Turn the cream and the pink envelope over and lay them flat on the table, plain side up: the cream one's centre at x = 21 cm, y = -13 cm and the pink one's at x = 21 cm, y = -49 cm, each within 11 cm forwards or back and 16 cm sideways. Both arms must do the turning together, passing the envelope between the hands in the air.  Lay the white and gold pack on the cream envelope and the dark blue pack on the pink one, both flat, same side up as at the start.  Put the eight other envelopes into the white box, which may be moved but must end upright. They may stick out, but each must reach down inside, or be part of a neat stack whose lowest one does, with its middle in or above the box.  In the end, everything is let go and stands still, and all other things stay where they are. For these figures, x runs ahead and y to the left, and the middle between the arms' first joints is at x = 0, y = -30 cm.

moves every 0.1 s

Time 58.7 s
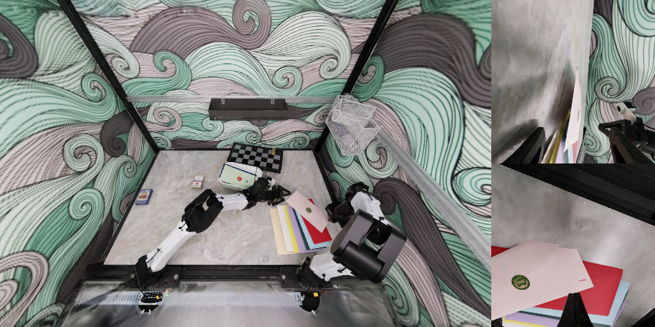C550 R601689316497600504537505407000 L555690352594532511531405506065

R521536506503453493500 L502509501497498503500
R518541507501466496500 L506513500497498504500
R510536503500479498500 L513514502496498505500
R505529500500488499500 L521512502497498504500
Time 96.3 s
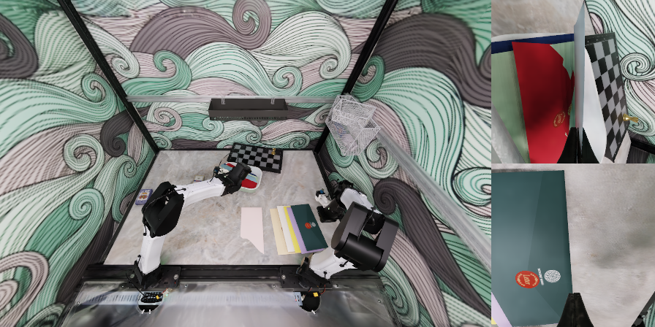C550 R594694319497600499600503508000 L488674379500561579540428556002

L496499499
L496499499
L496499499
L497499500
hold
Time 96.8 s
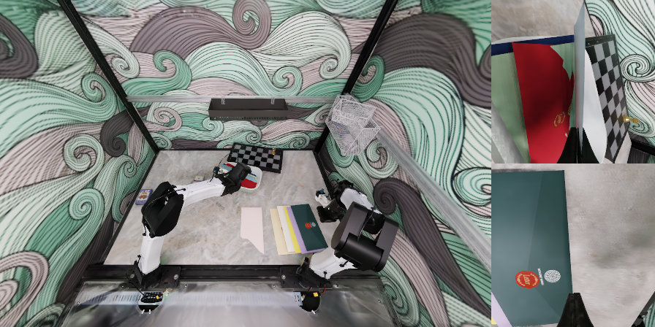C550 R594694319497600499600503508000 L488674378499561579540428557002

hold
hold
hold
R500508505502497499500 L501500500500500500529
R499515511504494498500 L501500500500500500529
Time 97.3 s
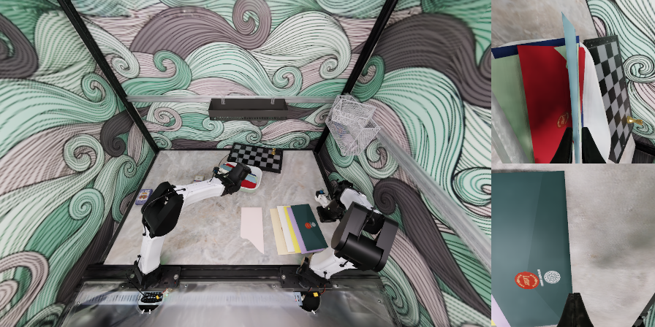C550 R593694319497600500600503509000 L486675377497563578542430558019

R496520508502493499500 L498499495500498500520
R493521504500493500500 L497495493502496499500
R496514498499497501500 L496488485502496499500
R498506495498501501500 L499478479502496498500
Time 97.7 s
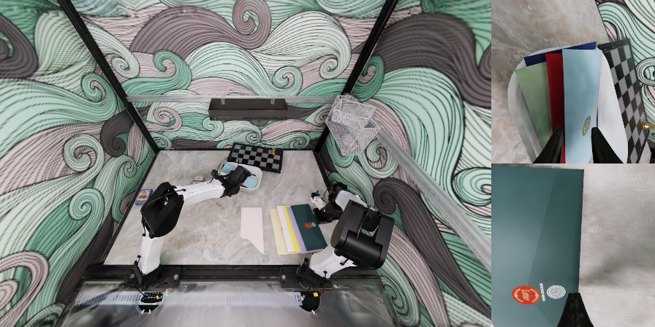C550 R591699320497600500599503514000 L483677374491565575545435562030

R501501497 L519466473501503491500
L536460470499510484500
L564468474501521478515
L587479479503529475515
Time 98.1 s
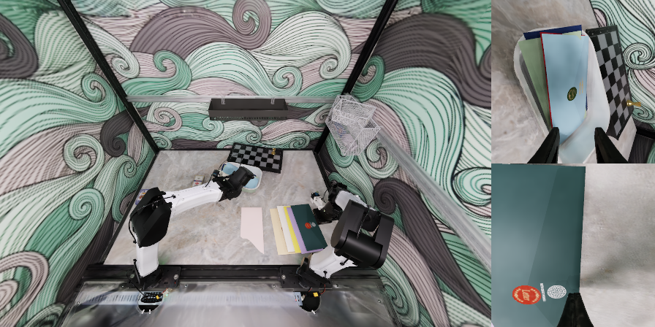C550 R591699319497600500599503514000 L491668365504565576545431557040

L601496476502535474508
L608506470502538474500
L607515461501541475500
L604519453500542475500
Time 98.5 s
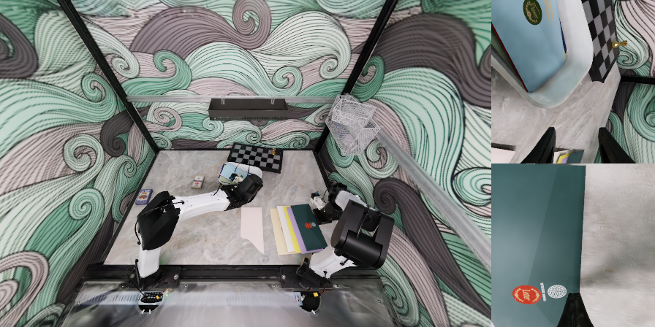C550 R591699319497600499599503514000 L516671355541562567548423542044

L598512443501544475500
L595502437503544473500
L588495428505546472500
L583491421506547471500
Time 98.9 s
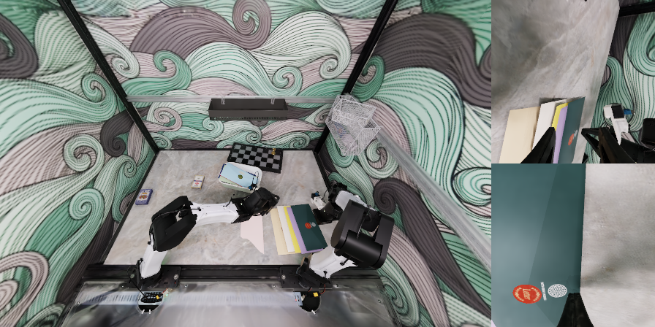C550 R591699319497600499599503513000 L539678336573554543548416524044

L569495420506543473500
L558498421506540475500
L545502440505530480500
L537505459504522483500
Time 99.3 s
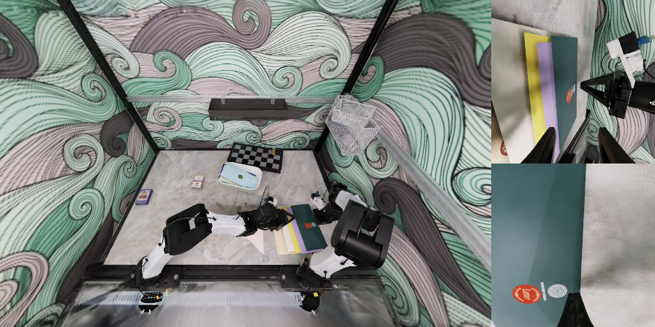C550 R591699319497600499599503513000 L552685316589542517542409508044

L522506484501510488500
L513505501499502492500
L511494504500500492500
L512487503500501491500
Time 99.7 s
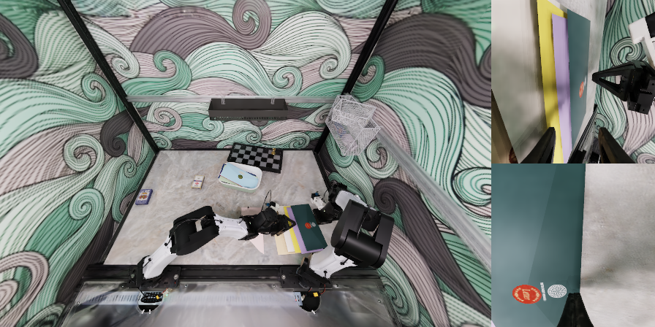C550 R591699319497600499599503513000 L554690313589543513543410507044

L512486503500501490500
L512486503500502490500
L512486503500502490500
L512487503500502491500
L510488502500502492500
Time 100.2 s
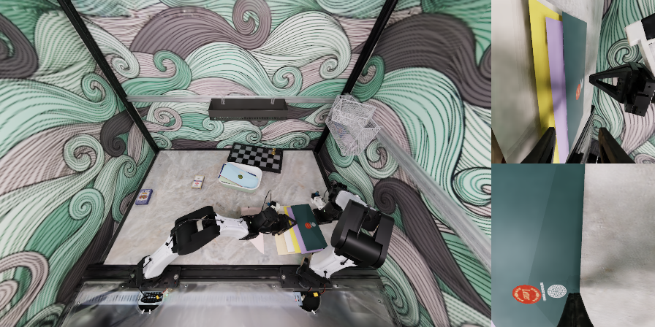C550 R591699319497600499599503513000 L555690314590541514540409508044

L507489501500502493500
L505490499501502494500
L503493499501501496500
L502496499
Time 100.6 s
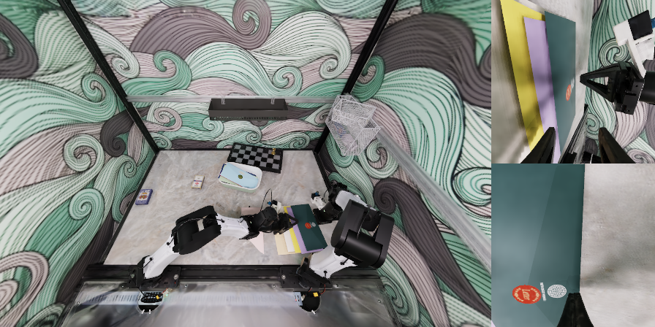C550 R591699319497600499599503513000 L556687314593535513535406507044

hold
hold
L500502499
L500502499
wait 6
R502501501 L500503500
R504501502500501500500 L501503500
R503505501 L504504501
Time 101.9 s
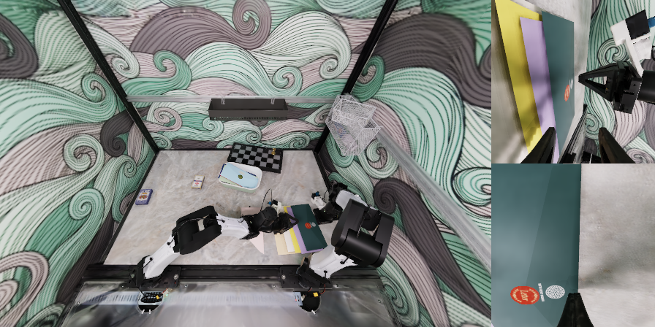C550 R592699319497600499599503512000 L557687315593535513534406507044

R500508499 L506505501499501501500
R496512498500499501500 L507505501
R493516495500499502500 L507506501
R488515491499498508500 L506506500
